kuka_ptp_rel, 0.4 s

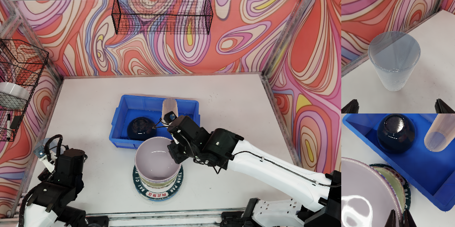R joints 55 76 67 -47 9 18, 222 -41 206, 45 37 -81, 56 -83 -7, 8. L joints -16 34 22 -37 -50 -44, 204 377 141, 62 61 -49, 72 -69 5, 86. Camera -80 -19 848, 56 -2 -83, -3 -100 0

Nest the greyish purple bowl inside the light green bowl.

R: PTP_REL {A1 2.43, A2 0.08, A3 -0.36, A4 0.30, A5 1.17, A6 1.37}
R: GRIP(0.0)
L: PTP_REL {A1 -0.24, A2 0.28, A3 0.09, A4 -0.29, A5 -0.25, A6 -0.46}
L: GRIP(86.8)
